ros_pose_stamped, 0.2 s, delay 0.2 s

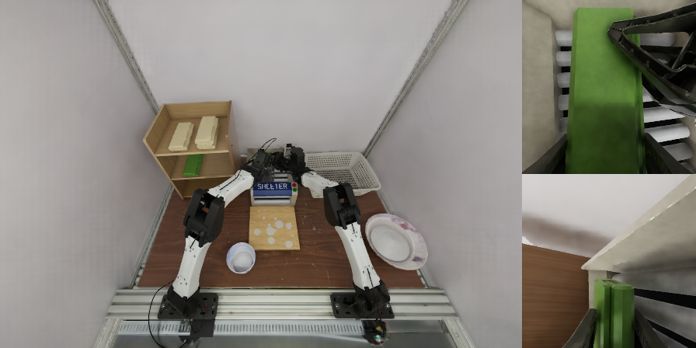R 637 4 117, 63 74 -23, 11 -38 -92, 30. L 540 32 101, 66 -16 -73, -11 -99 12, 70. Camera -42 39 795, 64 1 -77, 0 -100 -1
right_pose: {position: {x: 0.6372, y: 0.0038, z: 0.1167}, orientation: {x: -0.772, y: 0.145, z: -0.308, w: 0.537}}
right_gripper: {position: 0.0302}
left_pose: {position: {x: 0.5403, y: 0.0321, z: 0.1012}, orientation: {x: 0.931, y: -0.030, z: 0.357, w: 0.075}}
left_gripper: {position: 0.0701}

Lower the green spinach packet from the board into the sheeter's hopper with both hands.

right_pose: {position: {x: 0.6372, y: 0.0048, z: 0.1187}, orientation: {x: -0.772, y: 0.142, z: -0.311, w: 0.536}}
right_gripper: {position: 0.0276}
left_gripper: {position: 0.0634}
